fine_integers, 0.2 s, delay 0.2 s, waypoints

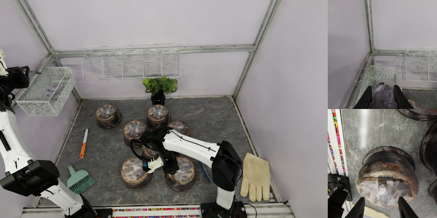R 163 -78 129, -11 -18 -98, 98 17 -14, 50. L 443 500 509, 99 3 -12, 3 -100 0, 32. Camera -135 -46 893, 66 -1 -76, -5 -100 -2
16296,-7821,12878,19782,23764,-3228,4995,44341,50009,50930,-23359,-294,-20697,3173

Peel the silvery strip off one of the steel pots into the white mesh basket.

16338,-7741,12893,19812,23728,-3154,5016,49828,51319,43424,-25208,-87,-19117,0
